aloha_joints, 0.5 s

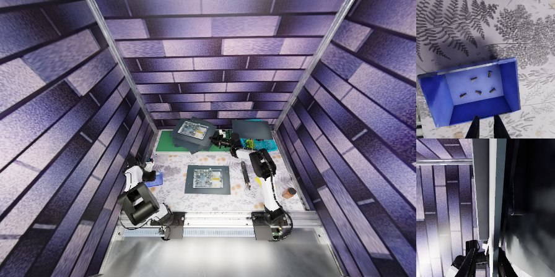R joints 24 131 83 47 -49 90, 489 41 179, 32 95 -1, -1 -1 -100, 23. L joints 37 82 53 -54 11 35, 224 436 87, 21 -7 -97, 3 -100 8, 16. Camera -99 47 920, 63 1 -78, 0 -100 -2
[0.650, 1.439, 0.929, -0.948, 0.197, 0.602, 0.17, 0.416, 2.293, 1.444, 0.828, -0.859, 1.564, 0.24]

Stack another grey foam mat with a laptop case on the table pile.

[0.650, 1.439, 0.928, -0.948, 0.197, 0.602, 0.18, 0.421, 2.253, 1.458, 0.762, -0.853, 1.566, 0.00]
